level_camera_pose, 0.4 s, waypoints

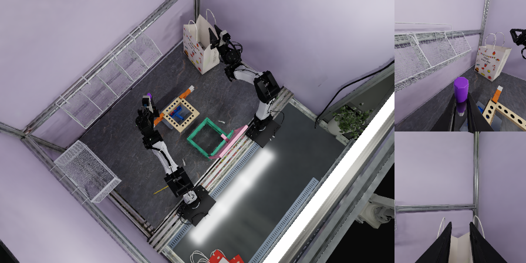R 85 1117 861, -49 -45 74, 83 0 55, 30. L -234 1192 502, 0 13 99, 100 2 0, 16. Camera 1498, 0 96 27, 100 0 0
R521779465451455574583500555030 L442798375500513599600502500016

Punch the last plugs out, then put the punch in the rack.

R521779465451454574583500555030 L414780363442508581582499558000
